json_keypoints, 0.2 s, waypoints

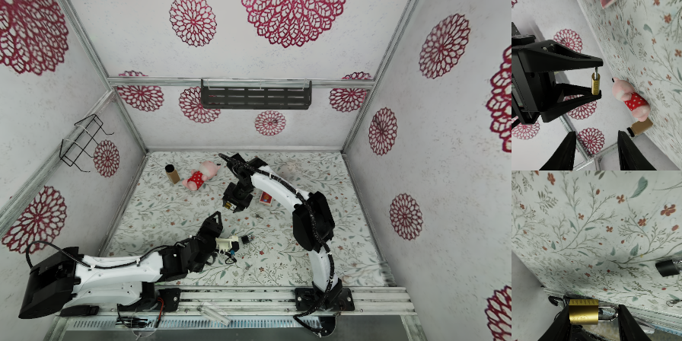R 294 36 152, -10 46 -88, -36 -84 -40, 41. L 231 83 177, 95 -19 -25, -14 46 -88, 39. Camera -135 -57 878, 65 -1 -76, 0 -100 1
{"right": {"points": [305.4, -18.7, 257.6, 304.6, 62.1, 163.7, 282.4, 10.3, 139.4]}, "left": {"points": [117.5, 105.9, 206.8, 227.3, 96.9, 150.7, 235.6, 69.8, 202.5]}}

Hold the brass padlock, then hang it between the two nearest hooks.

{"right": {"points": [306.6, -18.5, 257.6, 297.1, 44.7, 155.5, 290.0, 27.7, 147.6]}, "left": {"points": [125.0, 91.7, 195.2, 233.6, 76.4, 138.3, 240.5, 48.0, 189.9]}}
